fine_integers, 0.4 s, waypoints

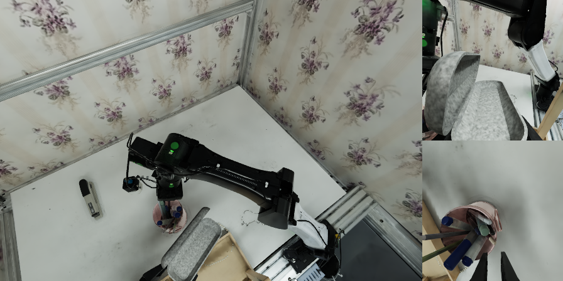R 369 22 165, 4 28 -96, 92 -39 -7, 16. L 170 69 217, 30 -95 -1, -95 -31 5, 65. Camera 151 1 757, 44 -28 -86, -54 -84 0
36852,2202,16513,-24433,-15922,-2780,1588,17030,6888,21672,14586,-10068,13912,6518

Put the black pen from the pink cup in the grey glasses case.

36853,2198,16526,-24433,-15921,-2782,1524,17003,6952,22302,14451,-10028,14140,2470
